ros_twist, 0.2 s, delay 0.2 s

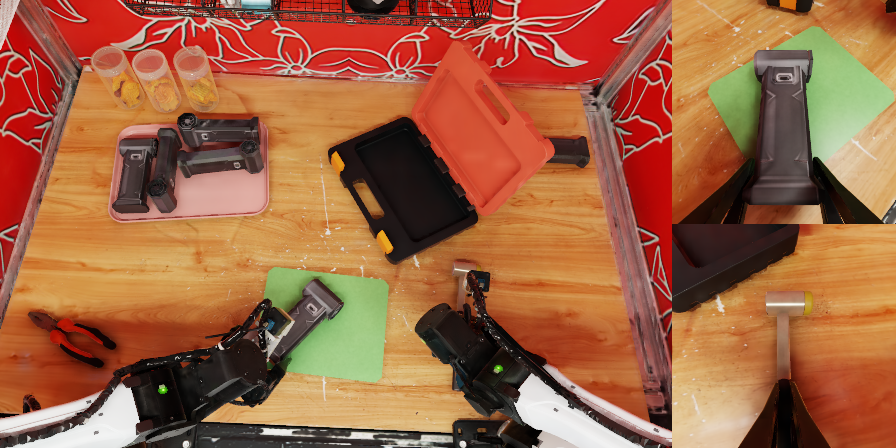R 195 -231 23, 60 -14 -79, -17 -98 5, 12. L 140 89 34, 47 -44 -77, -68 -73 0, 62. Camera -2 -4 852, 41 -1 -91, 0 -100 2

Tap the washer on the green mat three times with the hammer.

right_twist: {linear: {x: -0.002, y: -0.003, z: 0.005}, angular: {x: -0.03, y: -0.01, z: -0.01}}
right_gripper: {position: 0.036}
left_twist: {linear: {x: 0.052, y: -0.062, z: 0.091}, angular: {x: -0.29, y: 1.14, z: 0.46}}
left_gripper: {position: 0.022}
